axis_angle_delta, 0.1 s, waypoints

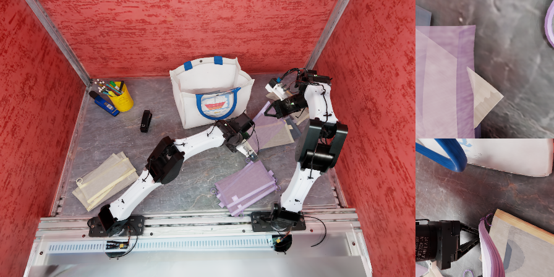R 394 -291 171, 16 63 -76, 52 -71 -48, 3. L 347 -201 13, 27 -37 -89, -52 72 -46, 2. Camera -115 -40 934, 47 -1 -88, -3 -100 -1

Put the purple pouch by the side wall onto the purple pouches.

right position: 0.0 0.2 1.6; rotation: -0.91 -0.42 0.03 4.4; gripper: 0.0
left position: -0.2 0.1 -0.4; rotation: 0.69 0.62 0.37 1.1; gripper: 0.3
